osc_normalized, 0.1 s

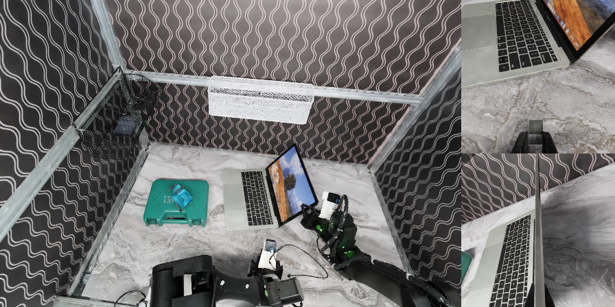R 394 -176 129, 86 38 -34, 15 -83 -53, 3. L 236 -40 58, 88 -3 -48, -5 -100 -2, 13. Camera -60 76 876, 67 5 -74, 11 -99 3

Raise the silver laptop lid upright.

[-0.045, 0.025, -0.026, -0.003, 0.017, -0.007, 1.00, 0.000, 0.000, 0.000, 0.000, 0.000, 0.000, 0.85]
